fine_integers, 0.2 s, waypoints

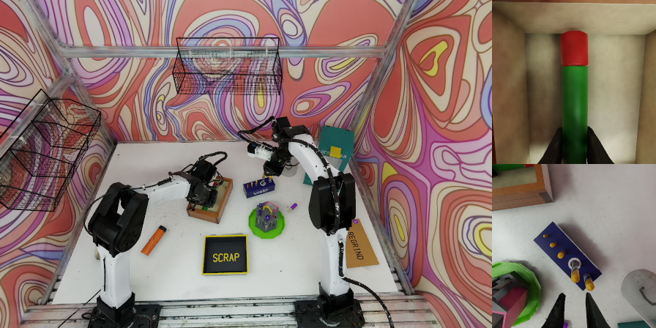R 453 -149 131, 16 31 -94, 90 -44 1, 22. L 395 88 25, 33 -10 -94, -30 -95 0, 20. Camera -124 -49 874, 64 -2 -77, -3 -100 0
45269,-14898,13124,-24804,-15477,-4549,2165,39479,8785,2452,30052,-4655,5321,1972

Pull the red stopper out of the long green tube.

41236,-14673,14956,-24274,-16574,-4761,3803,39275,8823,7005,30094,-4695,5291,0
